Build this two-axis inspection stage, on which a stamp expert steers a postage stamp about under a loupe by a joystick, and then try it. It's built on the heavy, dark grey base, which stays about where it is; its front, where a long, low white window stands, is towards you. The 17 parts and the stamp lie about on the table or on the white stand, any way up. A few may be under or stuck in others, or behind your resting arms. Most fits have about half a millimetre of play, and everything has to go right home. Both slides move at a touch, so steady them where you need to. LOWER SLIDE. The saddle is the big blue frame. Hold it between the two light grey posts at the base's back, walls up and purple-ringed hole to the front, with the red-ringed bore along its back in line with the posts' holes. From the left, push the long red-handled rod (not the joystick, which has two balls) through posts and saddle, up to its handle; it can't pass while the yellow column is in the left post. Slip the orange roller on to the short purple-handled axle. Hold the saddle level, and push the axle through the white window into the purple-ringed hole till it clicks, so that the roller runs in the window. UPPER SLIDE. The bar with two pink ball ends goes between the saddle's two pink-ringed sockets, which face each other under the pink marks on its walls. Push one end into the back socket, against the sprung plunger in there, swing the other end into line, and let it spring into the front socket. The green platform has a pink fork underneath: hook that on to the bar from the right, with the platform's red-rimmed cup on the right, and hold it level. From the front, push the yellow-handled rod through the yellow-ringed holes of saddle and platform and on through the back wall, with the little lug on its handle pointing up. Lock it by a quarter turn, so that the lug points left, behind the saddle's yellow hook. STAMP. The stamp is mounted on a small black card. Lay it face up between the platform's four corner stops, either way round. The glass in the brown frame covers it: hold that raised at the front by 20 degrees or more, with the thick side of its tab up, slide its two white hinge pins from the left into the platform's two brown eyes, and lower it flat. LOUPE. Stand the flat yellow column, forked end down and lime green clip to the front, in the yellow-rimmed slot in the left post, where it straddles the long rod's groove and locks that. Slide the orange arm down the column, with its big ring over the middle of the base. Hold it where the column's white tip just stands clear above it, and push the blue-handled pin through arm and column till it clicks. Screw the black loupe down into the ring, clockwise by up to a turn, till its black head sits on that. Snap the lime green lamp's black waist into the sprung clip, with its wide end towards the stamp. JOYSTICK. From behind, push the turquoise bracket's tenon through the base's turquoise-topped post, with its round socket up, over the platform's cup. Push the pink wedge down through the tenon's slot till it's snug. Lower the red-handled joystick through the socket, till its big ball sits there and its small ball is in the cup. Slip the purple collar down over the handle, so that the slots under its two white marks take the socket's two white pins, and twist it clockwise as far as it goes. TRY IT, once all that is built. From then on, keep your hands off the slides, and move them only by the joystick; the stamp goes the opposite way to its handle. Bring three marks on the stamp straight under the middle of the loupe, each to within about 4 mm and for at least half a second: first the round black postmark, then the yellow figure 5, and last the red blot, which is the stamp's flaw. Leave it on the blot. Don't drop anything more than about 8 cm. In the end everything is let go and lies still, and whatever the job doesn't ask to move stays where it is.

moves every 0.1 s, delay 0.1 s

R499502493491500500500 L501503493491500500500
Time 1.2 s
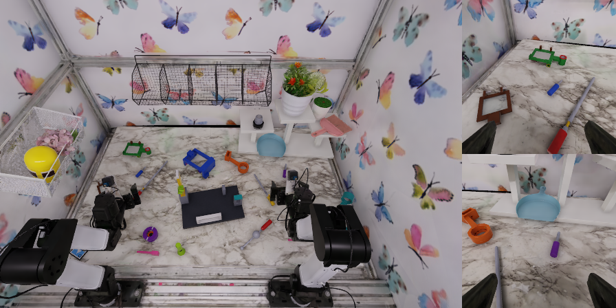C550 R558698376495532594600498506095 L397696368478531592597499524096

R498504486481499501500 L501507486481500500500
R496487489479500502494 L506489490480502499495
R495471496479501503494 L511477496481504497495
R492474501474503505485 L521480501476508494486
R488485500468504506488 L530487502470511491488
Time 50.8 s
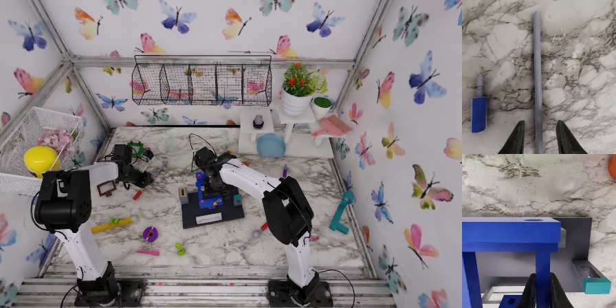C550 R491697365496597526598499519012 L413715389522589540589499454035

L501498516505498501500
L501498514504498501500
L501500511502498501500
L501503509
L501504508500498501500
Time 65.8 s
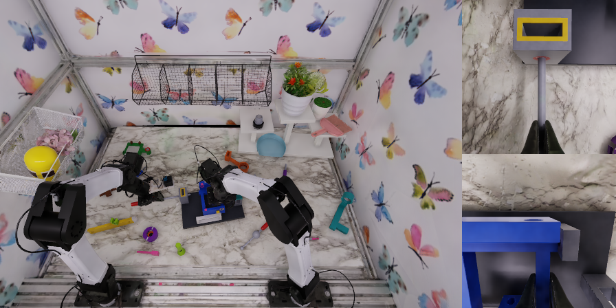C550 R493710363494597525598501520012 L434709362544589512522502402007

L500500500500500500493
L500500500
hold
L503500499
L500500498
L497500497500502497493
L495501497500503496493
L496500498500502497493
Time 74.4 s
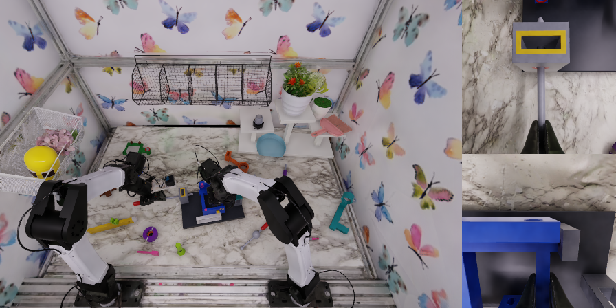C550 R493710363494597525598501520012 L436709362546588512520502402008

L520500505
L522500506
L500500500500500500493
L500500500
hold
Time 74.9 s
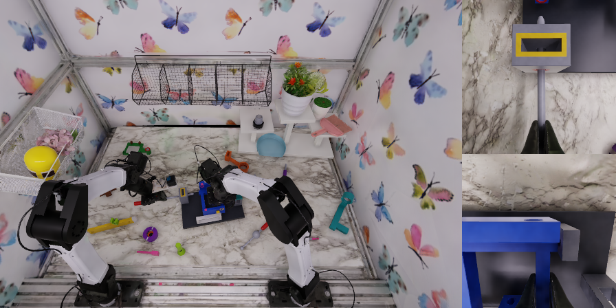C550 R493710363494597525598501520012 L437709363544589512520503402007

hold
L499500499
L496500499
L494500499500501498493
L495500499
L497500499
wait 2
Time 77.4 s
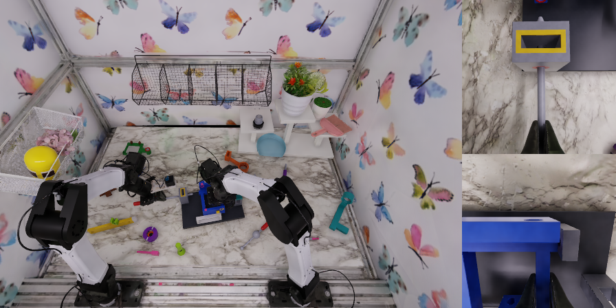C550 R493710363494597525598501520012 L436709363546588512520502402008

L516500503
L516500504
L516500504
L516500504
L516500504
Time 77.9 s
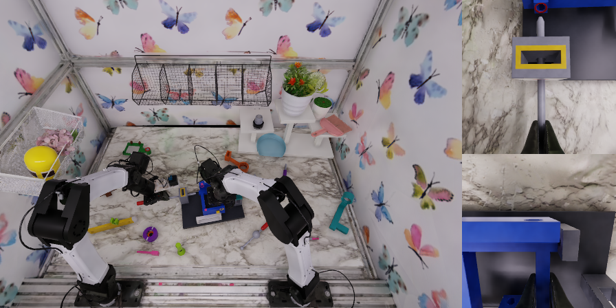C550 R493710363494597525598501520012 L439709363547588512520503402008

L515500503
L516500504
L516500504
L516500504
L516500503
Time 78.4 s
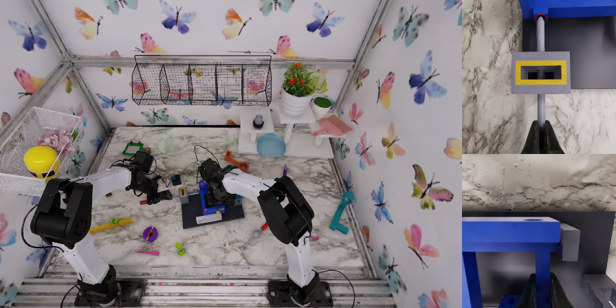C550 R493710363494597525598501520012 L442709364547588512520503402008

L516500504
L516500504
L515500503
L513500503
L513500503
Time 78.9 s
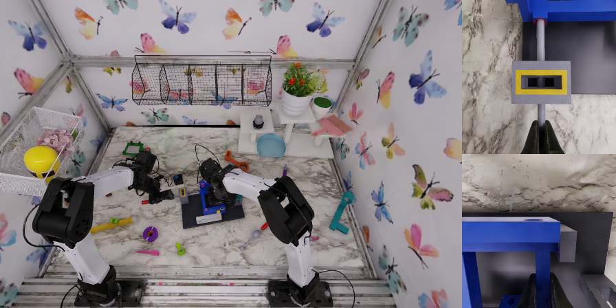C550 R493710363494597525598501519012 L444709364546588512520502402008

L513500503
L513500503
L513500503
L513500503
L513500503
R498500499 L513500503
R496499498 L513500503
R496499498 L513500503
R496499498 L513500503
R497499498 L513500503
R496499498 L513500503
R497499498 L513500503
R497499499 L513500503
R497499499 L512500503
R497499499 L513500503
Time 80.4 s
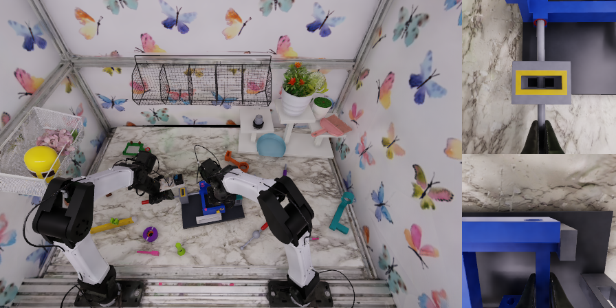C550 R493710363494597525598501519012 L444709364546588512520502402007

L512500503
L509500502
L505500501
L505500501
L505500501
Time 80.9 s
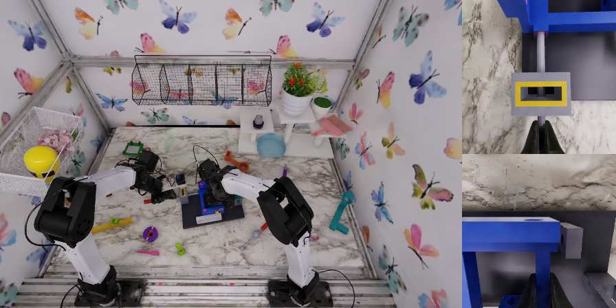C550 R492710363494597525598501519012 L446709365547588512519503402007

L503500501
L502500501
hold
L498501503500499501493
L495501505501498501493
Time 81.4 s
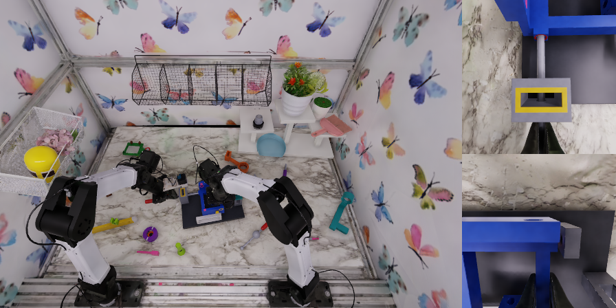C550 R492710363495597525598500519012 L447709365547588512519503402007

L494502505
L492502507502498502493
L490503509503497503493
L488504510503496504493
L486504512504496505493
L487504512504496505493
L487504512504496505493
L487504512504496505493
L487504512504496505493
L487504512504496505493
L487504511504496505493
L487504510503496505493
L489504509503497505493
L490504509503497504493
L491504509503497504493
L491503508503497504493
L491503508503497504493
L496501509504498502493
L501499510505500500493
L504497511505500499493
L508496512506500498493
L511494513506501497493
L514491514507502495493
L514492514507502495493
L513492514507502495493
L509493514507500497493
L505495514506500498493
L505495513506500498493
L504496512505499499493
L501498511505499500493
L501498511505499500493
L498500510504498502493
L496501510504498503493
L496501510504498503493
L496501510504498503493
L496501509503498503493
L496501510504498503493
L496501510504498503493
L496501510504498503493
L496501510504498503493
L496501510504498503493
L496501509503498503493
L496501510504498503514
L496501509504498503514
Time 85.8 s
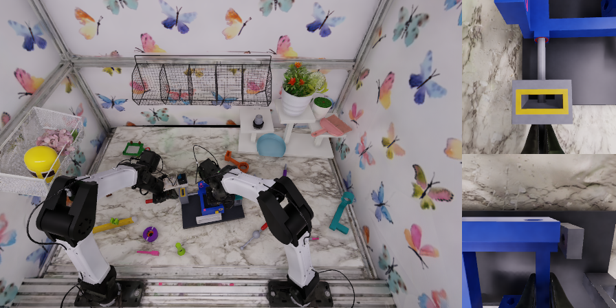C550 R492710363494597525598501520012 L447709365547588512519503402008

L496501509503498503512
L500498504
L501498504
L501498504
L501498504
L501498504
L501498504
L501498504
L501498504
L501498504
L501498504
L501498504
L497493499500500500500
L493488494498500500500
L492484497500500500500
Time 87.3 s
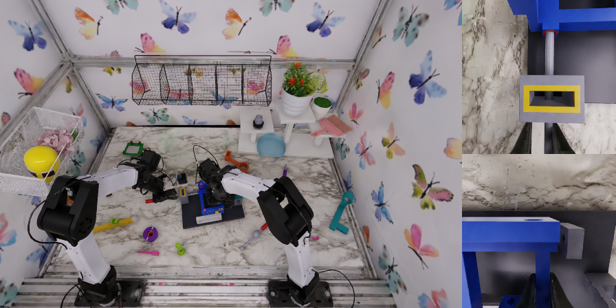C550 R492710363494597525598501520012 L446710366544589513521505402021

L493479501502500499500
L496480501503501498500
L499480502504501497500
L501480502505501497500
L501480502505501496500
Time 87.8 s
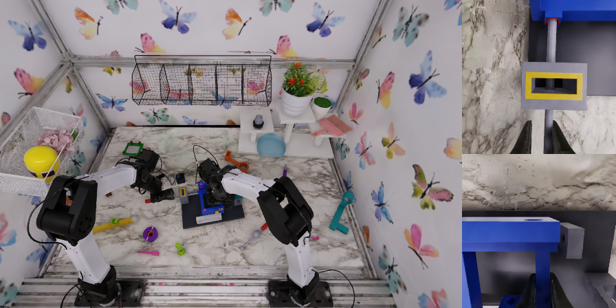C550 R492710363494597525598501520012 L443710366541590512522503403021

L501480502505501496500
L501480502505501496500
L502482502504502497500
L504487503504502497500
L505491503503502497500
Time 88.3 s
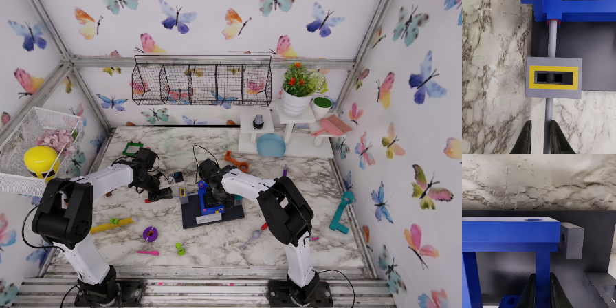C550 R492710363494597525598501520012 L442707366541590515523505403021

L506495500501502497500
L507501491497503498500
L507505487494503498500
L506505487494502498500
L504505489494501498500
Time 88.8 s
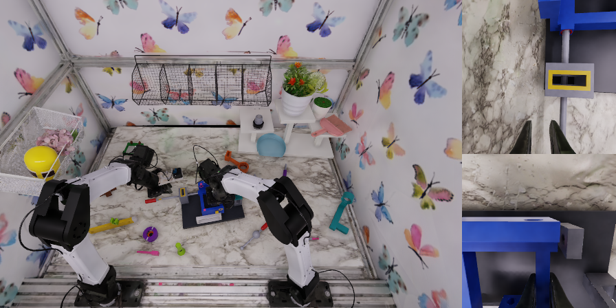C550 R492710363494597525598501520012 L442704370542588521523512403021

L503505491496501499500
L502505493497501499500
L502505495
L501504496
L500505496
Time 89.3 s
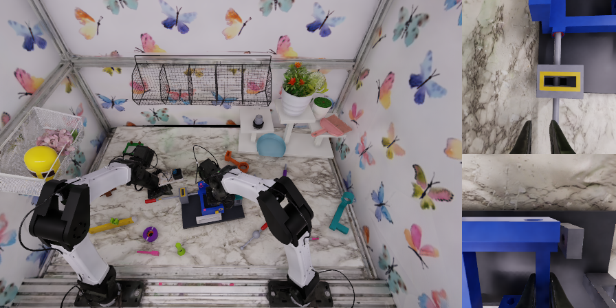C550 R492710363494597525598501520012 L442704368544588518523508403021

L500504497
L500503499
L500502500
hold
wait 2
L480495490495502509516
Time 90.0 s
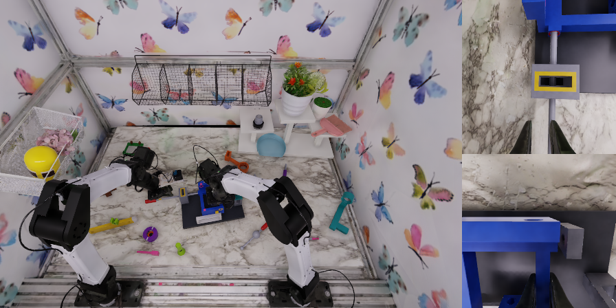C550 R492710363494597525598501520012 L443704367544588516522507403021

L461488479490504517516
L441489477489504521513
L428492481491503522505
L439497488494499516500
L456497495497497511500
